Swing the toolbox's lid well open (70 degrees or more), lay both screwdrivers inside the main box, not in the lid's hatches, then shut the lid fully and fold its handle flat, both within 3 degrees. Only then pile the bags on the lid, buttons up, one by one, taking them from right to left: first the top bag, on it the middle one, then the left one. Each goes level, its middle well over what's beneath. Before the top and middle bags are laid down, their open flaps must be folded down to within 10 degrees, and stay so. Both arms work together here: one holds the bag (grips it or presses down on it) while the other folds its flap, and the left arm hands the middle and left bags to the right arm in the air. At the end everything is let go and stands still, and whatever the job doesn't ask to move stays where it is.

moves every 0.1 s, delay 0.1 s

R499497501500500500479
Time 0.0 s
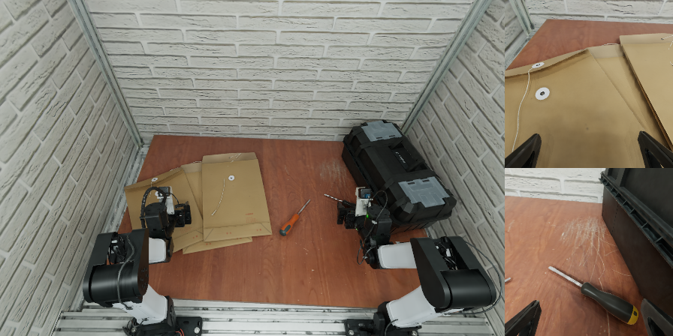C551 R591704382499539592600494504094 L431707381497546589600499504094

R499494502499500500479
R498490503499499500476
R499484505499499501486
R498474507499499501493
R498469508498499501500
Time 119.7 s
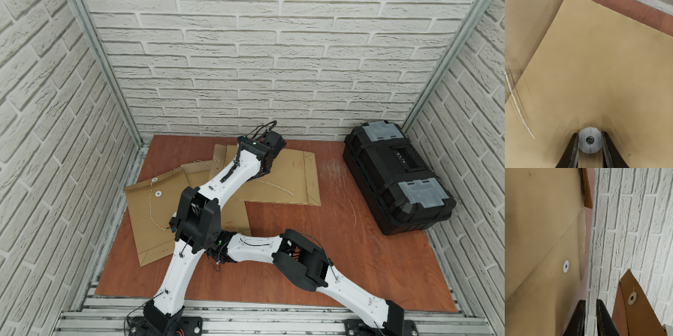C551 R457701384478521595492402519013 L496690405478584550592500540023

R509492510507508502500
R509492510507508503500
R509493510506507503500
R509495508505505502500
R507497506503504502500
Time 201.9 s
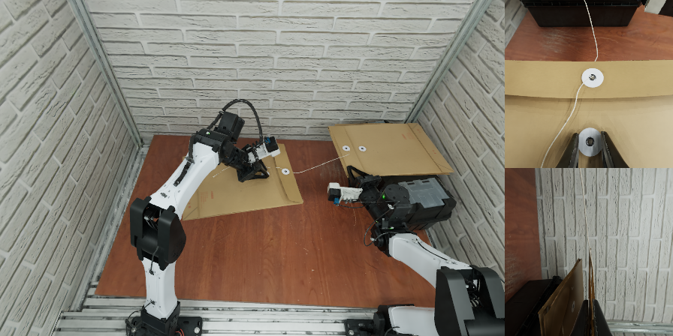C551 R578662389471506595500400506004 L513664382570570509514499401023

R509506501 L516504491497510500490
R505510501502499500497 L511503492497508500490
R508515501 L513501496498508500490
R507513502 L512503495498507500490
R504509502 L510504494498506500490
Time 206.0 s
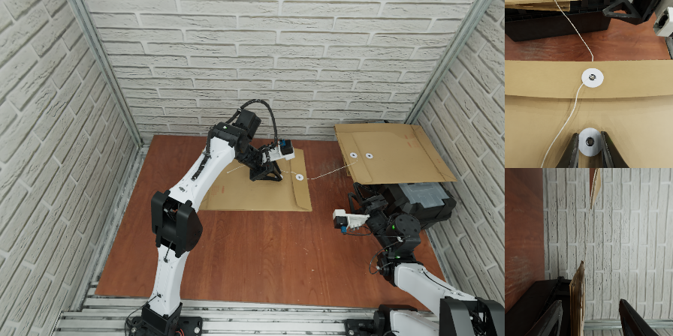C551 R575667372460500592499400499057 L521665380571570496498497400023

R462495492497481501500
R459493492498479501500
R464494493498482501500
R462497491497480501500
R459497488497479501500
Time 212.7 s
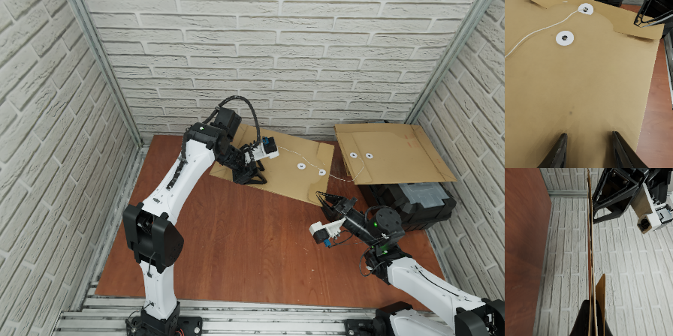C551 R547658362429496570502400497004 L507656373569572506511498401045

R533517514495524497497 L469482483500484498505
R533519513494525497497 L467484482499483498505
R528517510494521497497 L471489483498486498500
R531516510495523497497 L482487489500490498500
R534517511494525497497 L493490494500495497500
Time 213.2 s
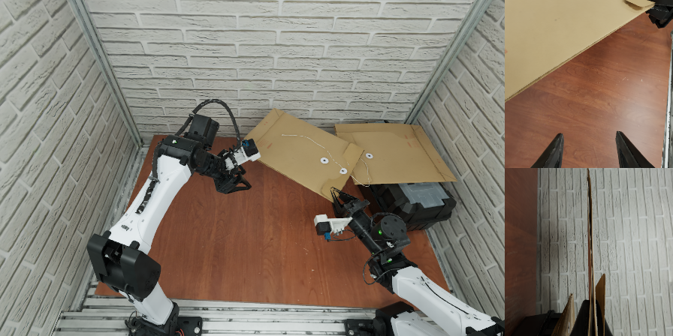C551 R557657366450494586503400495004 L496651367567572519528499404051

R539517511494528497497 L497497496499497498500
R542516511494530497497 L497499496498498498500
R543515511494531496497 L497498495498498498500
R543516511493531496497 L497497495499498498500
R543515511493532496497 L497496495
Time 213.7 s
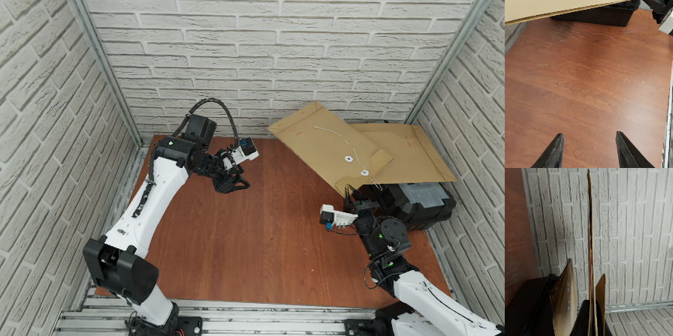C551 R570657368479494598504400495004 L495651367567571520530498405051

R544513511493532496497 L498494496
R543511512493532496497 L499494498
R543506512494532496497 L501497499
R541504512495531497497
R538505510496529497497
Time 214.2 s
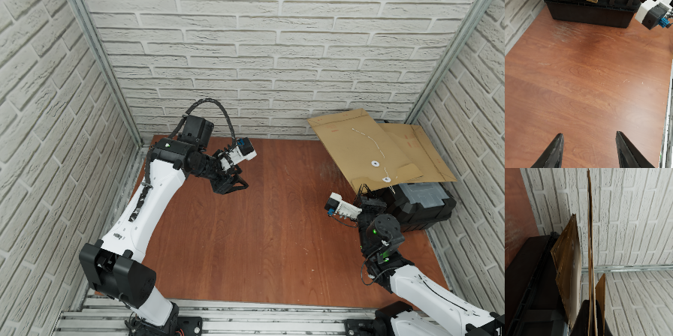C551 R584661372514500599502400500004 L494649366568571522532498405051

R529504507497522497497
R526504505498519497497
R523504505499517498497
R520505506499515498497
R515503504499511498497
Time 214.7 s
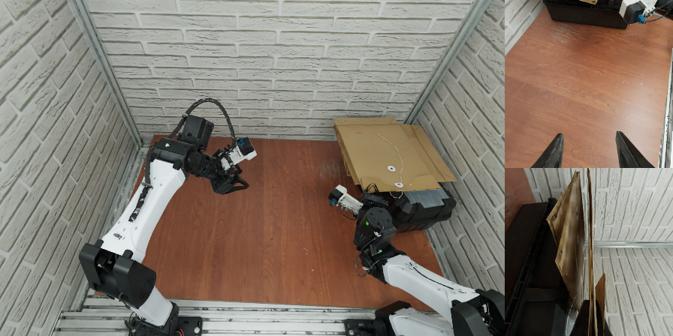C551 R592664374536503593501400503004 L494649366568570521532498405051

R513502503500509498497
R510502503500507499497
R509507504499506498497
R509510503498506498497
R509511503498506498497
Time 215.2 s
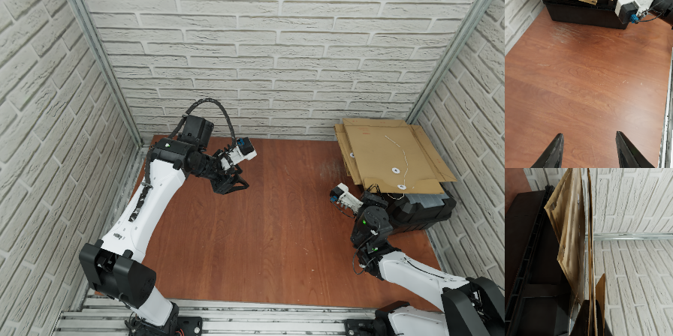C551 R595665375543502590502400501004 L494649366568570521532498405051

R509512502497505498497
R508511501497505498497
R508510500497504497497
R507510500496503497497
R506511500496503497497
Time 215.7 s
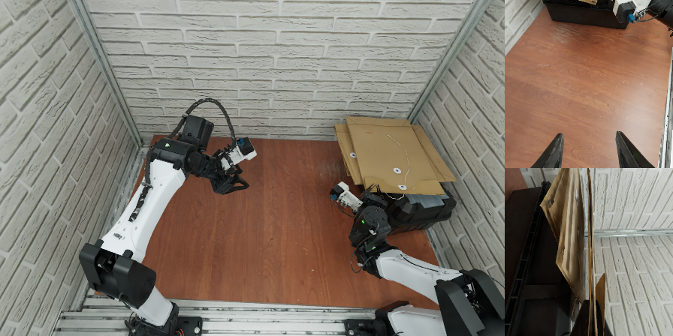C551 R595665375545501589502400499004 L494649366568570521532498405051

R506512500495503497497
R506512500495503497497
R505511500495502497497
R504507500496502497497
R502504500497501498497
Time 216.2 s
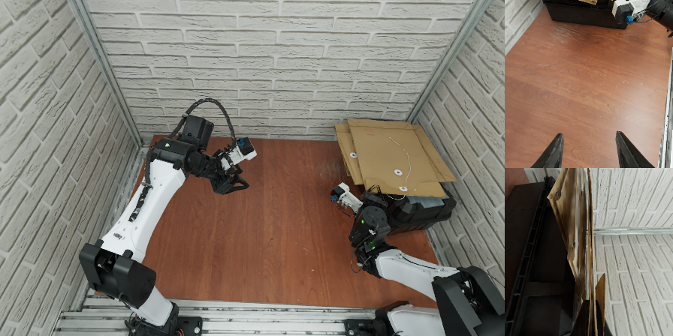C551 R597667375547502588501400501004 L494649366568570521532498405051

R500503500
R500503500
R500502500
hold
hold
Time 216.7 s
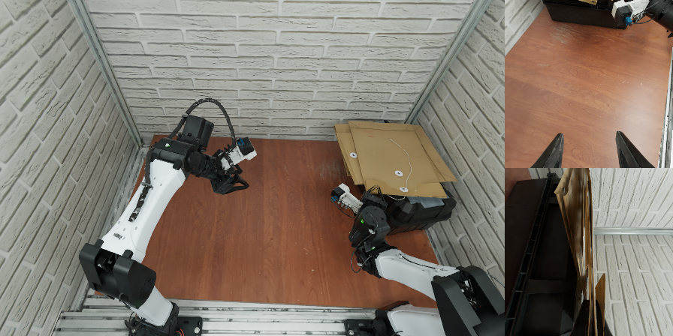C551 R597668375547503588500400503004 L494649366568570521532498405051

hold
hold
hold
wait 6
R499500501500500500517
R500501501500500500517
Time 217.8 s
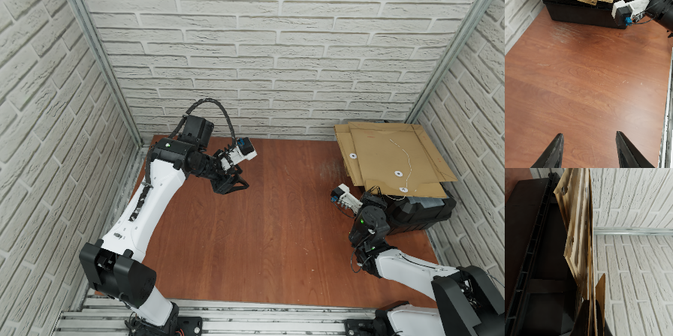C551 R597668375547503588500400504006 L494649366568570521532498405051

R500502501500500500534
R500502500501500500521
R499503500501500500526
R499503499501500500516
R497502495501500500508
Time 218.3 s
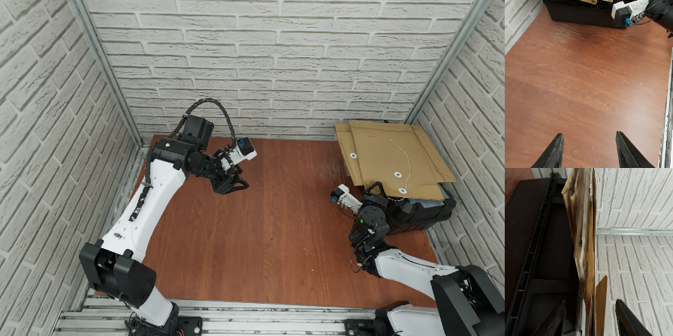C551 R597669376547504588499400505052 L494649366568570521532498405051

R495501491
R491500481
R485497473
R486496468
R490498470
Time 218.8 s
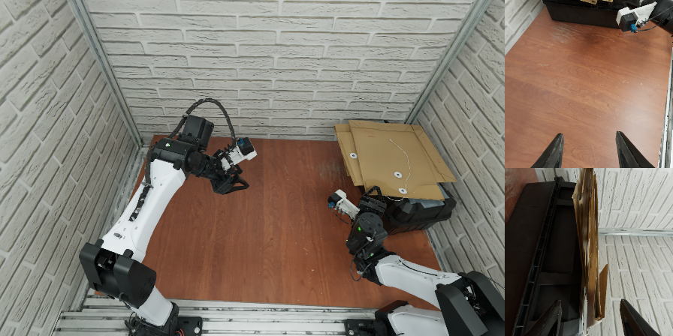C551 R593669370546503589500400504056 L494649366568570521532498405051

R495502474
R498504482499503499500
R499504484
R498504486
R497503486
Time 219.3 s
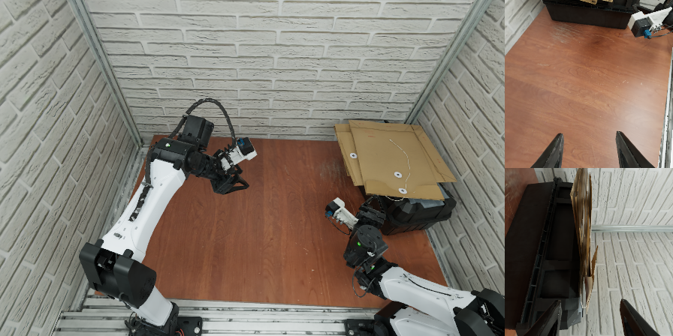C551 R591668362547502588500400502056 L494649366568570521532498405051

R497503487
R498503488
R497503488
R497503489
R498504491
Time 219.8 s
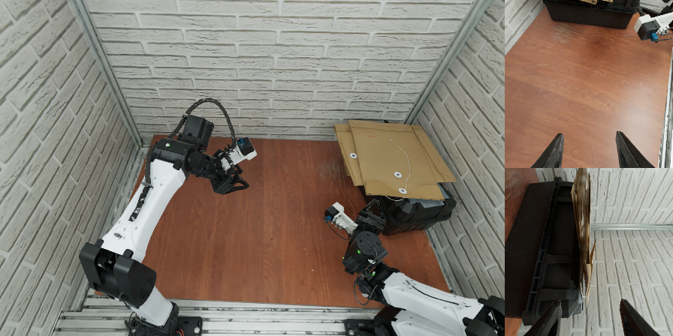C551 R589668358547502588500400502056 L494649366568570521532498405051

R500504494
R500503496
R500503497
R499503498
R498503498
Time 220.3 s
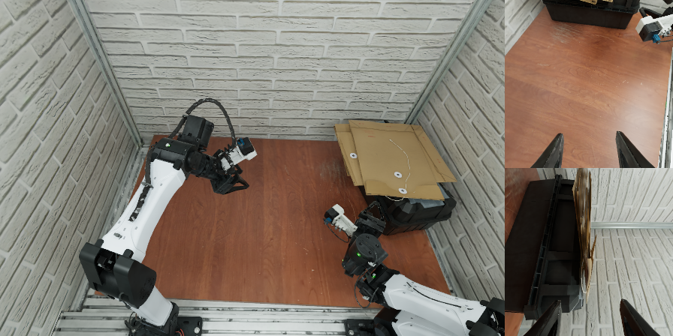C551 R589668357548502588500400502056 L494649366568570521532498405051

R498502498
hold
hold
hold
hold
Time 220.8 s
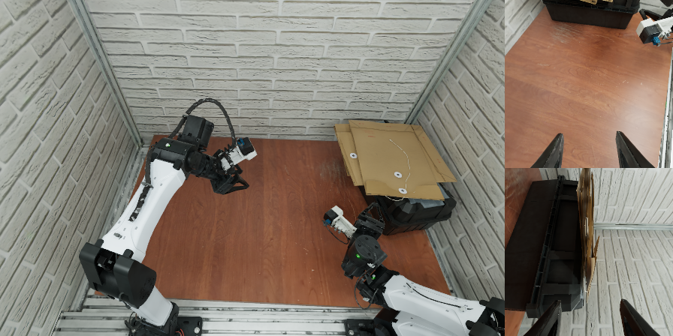C551 R589669356548502588499400503056 L494649366568570521532498405051

hold
hold
hold
hold
hold
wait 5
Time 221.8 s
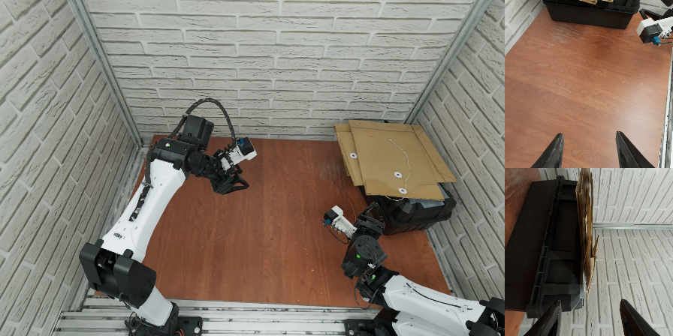C551 R589669356548502588499400503056 L494649366568570521532498405051

done
